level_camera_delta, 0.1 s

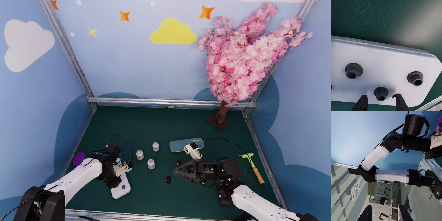R 42 582 227, -99 -11 -4, -11 98 13, 32. L -259 813 260, -1 100 0, 64 0 -77, 36. Camera 860, 0 73 68, 100 0 0

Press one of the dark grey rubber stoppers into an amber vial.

R500500500500500500499 L499502499500499500499
